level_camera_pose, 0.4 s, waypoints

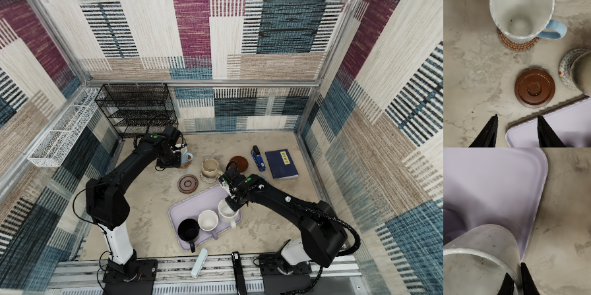R 49 801 338, -15 97 19, 76 -1 65, 8. L -236 735 494, -2 97 26, 100 1 6, 43. Camera 901, -1 78 63, 100 1 0
R512700334485597519576499565008 L441684373498597526600501506043

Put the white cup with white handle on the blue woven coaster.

R538690361486595527587499550000 L441684373498597526600501506044
